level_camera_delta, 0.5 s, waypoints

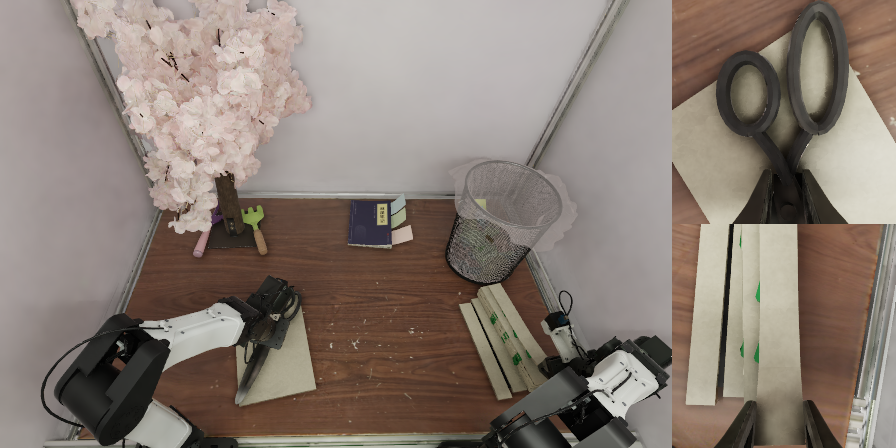R 480 802 310, -6 88 47, 97 -6 23, 32. L -139 863 415, 4 93 38, 95 8 -29, 22. Camera 888, 2 75 66, 100 -2 0

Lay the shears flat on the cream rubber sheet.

R486507499501499507468 L499501497498500501478
